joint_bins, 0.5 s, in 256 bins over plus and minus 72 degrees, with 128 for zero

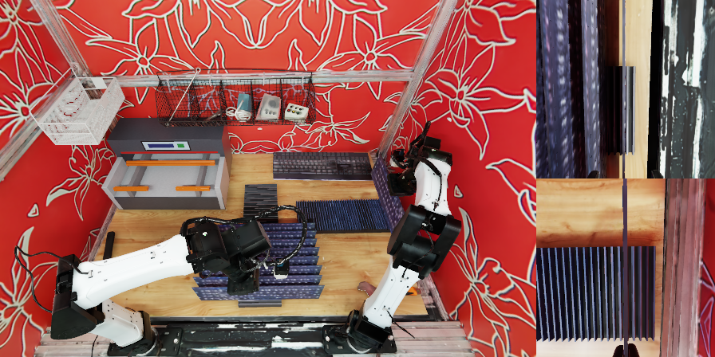R joints -26 114 108 -69 -8 -25, 403 -480 164, 31 1 -95, 0 -100 -1, 2. L joints -68 89 82 -66 7 21, 104 -16 183, -1 -33 -95, -100 0 1, 27. Camera -125 -60 873, 64 1 -76, -1 -100 -2

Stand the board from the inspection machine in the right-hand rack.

128 128 128 128 128 128 0 128 128 128 128 128 128 77
